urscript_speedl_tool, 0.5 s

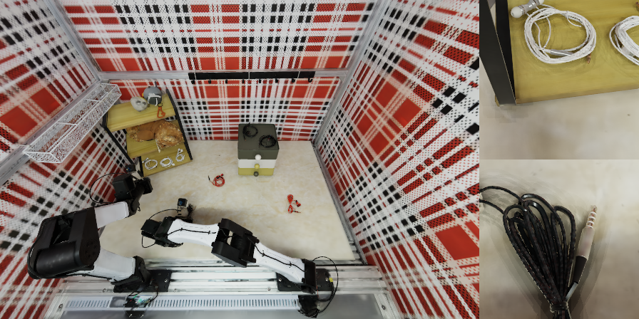R -251 779 282, 5 77 64, 100 -1 -7, 16. L -485 704 447, -24 52 82, 96 0 27, 40. Camera 794, -1 77 64, 100 1 0

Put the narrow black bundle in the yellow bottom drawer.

speedl(in_tool([-0.003, 0.000, 0.002, 0.00, 0.00, 0.00]), a=5) # right
rq_move(255) # right
speedl(in_tool([0.000, 0.000, 0.000, 0.00, 0.00, 0.00]), a=5) # left
rq_move(138) # left
